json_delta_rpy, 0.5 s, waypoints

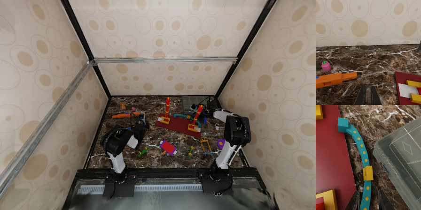R 441 -256 77, 44 49 -75, 82 -57 11, 24. L 394 161 123, 98 -15 -14, -15 -99 3, 5. Camera -126 71 897, 65 -2 -76, -2 -100 0

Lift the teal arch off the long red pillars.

{"right": {"position": {"x": 0.0, "y": 0.2, "z": 0.3}, "rotation": {"roll": 0.1, "pitch": 0.0, "yaw": 0.0}}, "left": {"position": {"x": -3.8, "y": 3.4, "z": -6.8}, "rotation": {"roll": 1.0, "pitch": 1.0, "yaw": 0.0}}}
